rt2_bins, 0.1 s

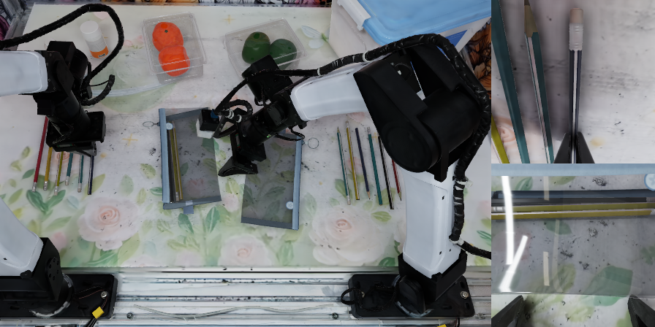R 287 28 14, -9 69 -72, 99 14 0, 90. L 291 300 13, 1 0 -100, 12 -99 0, 6. Camera -119 -8 704, 48 -2 -88, 0 -100 2

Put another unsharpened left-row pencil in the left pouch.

0 128 128 128 128 128 128 12 129 120 133 112 125 128 255
